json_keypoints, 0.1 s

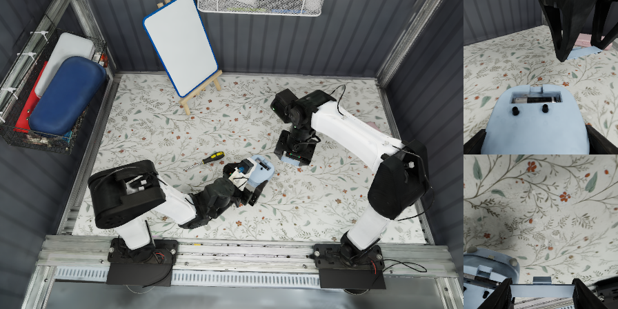R 255 -131 144, 0 -1 -100, -37 -93 1, 54. L 221 -18 104, 72 -64 -27, -66 -75 -2, 88. Camera -169 45 885, 51 0 -86, 3 -100 1
{"right": {"points": [255.3, -129.8, 263.6, 268.3, -96.5, 143.2, 241.3, -165.4, 144.0]}, "left": {"points": [134.1, 58.5, 136.6, 184.8, -58.4, 103.5, 256.9, 22.6, 105.2]}}

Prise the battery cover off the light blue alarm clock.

{"right": {"points": [261.9, -159.6, 235.9, 280.2, -124.5, 117.1, 272.2, -195.3, 116.4]}, "left": {"points": [133.5, 59.4, 135.6, 197.5, -42.1, 102.0, 242.5, 8.2, 103.2]}}
